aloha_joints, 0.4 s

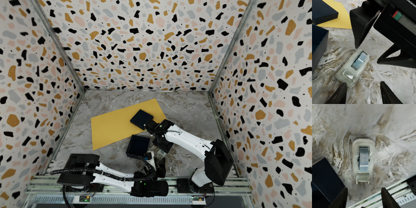R joints 49 86 66 -71 6 83, 178 -128 112, 7 -9 -99, -56 -83 3, 50. L joints -95 108 58 -4 -63 -82, 111 -104 104, 86 -36 -37, -15 -85 50, 50. Camera -125 -69 879, 63 -1 -77, 0 -100 2
[-1.665, 1.886, 1.018, -0.067, -1.097, -1.429, 0.54, 0.848, 1.501, 1.156, -1.237, 0.109, 1.451, 0.54]

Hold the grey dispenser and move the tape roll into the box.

[-1.664, 1.900, 1.008, -0.088, -1.140, -1.427, 0.53, 0.852, 1.491, 1.155, -1.231, 0.170, 1.469, 0.54]
